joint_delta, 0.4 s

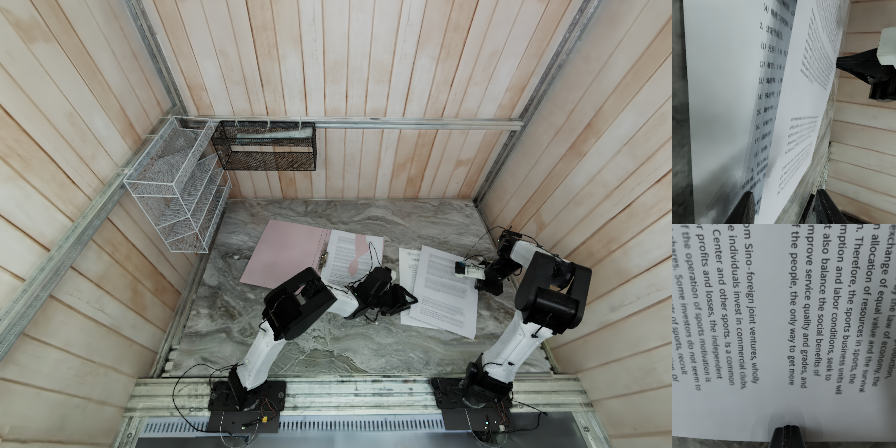R joints -25 109 70 -52 -6 -95, 310 -427 14, 4 11 -99, 94 -34 0, 0. L joints -54 125 64 30 27 -75, 249 -178 34, 9 -89 -45, 4 -44 90, 37. Camera -126 72 876, 65 -1 -76, -1 -100 1

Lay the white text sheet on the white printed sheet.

R502502487508496498500 L492518536466492497501
